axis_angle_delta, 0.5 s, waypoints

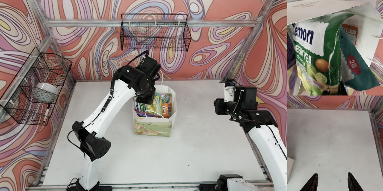R 327 -306 274, 76 -1 -65, -1 -100 1, 40. L 347 23 299, 37 -26 -89, 88 -19 42, 10. Camera -124 60 880, 64 -1 -77, -2 -100 0

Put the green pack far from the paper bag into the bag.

right position: 0.1 0.1 0.0; rotation: 0.55 0.17 0.81 0.2; gripper: 4.0
left position: 0.7 -0.3 0.2; rotation: -0.39 0.92 0.05 0.7; gripper: 2.8
